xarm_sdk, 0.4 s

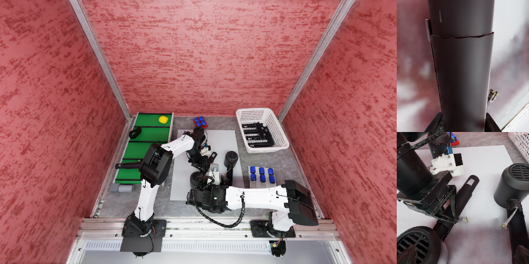R 198 -14 154, 85 -5 -53, -6 -100 0, 90. L 289 21 47, -28 -40 -87, -44 -75 49, 35. Camera -119 57 893, 63 0 -78, 0 -100 1
right.set_servo_cartesian([198.0, -14.3, 153.8, -179.9, -58.1, -3.7])
right.set_gripper_position(839)
left.set_servo_cartesian([289.3, 20.5, 46.6, 150.5, 2.0, -31.7])
left.set_gripper_position(329)

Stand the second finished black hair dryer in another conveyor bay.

right.set_servo_cartesian([201.1, -17.0, 160.2, -178.8, -59.0, -5.1])
right.set_gripper_position(850)
left.set_servo_cartesian([287.4, 42.4, 85.9, 152.7, 3.8, -24.9])
left.set_gripper_position(0)
